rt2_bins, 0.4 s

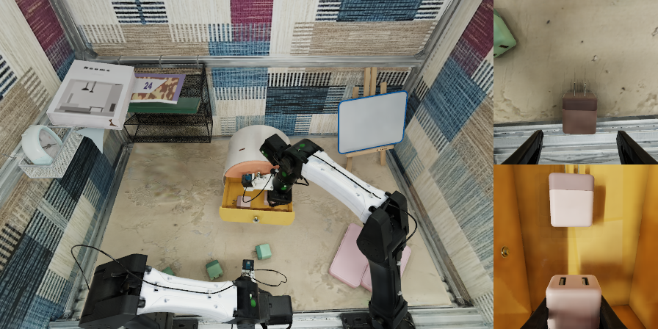R 341 -23 153, 9 22 -97, 99 -12 7, 41. L 54 67 56, 27 -2 -96, -8 -100 0, 72. Camera -117 74 885, 63 -2 -77, -3 -100 0

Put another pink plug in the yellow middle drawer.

0 131 129 118 129 127 128 171 130 128 113 128 128 128 46
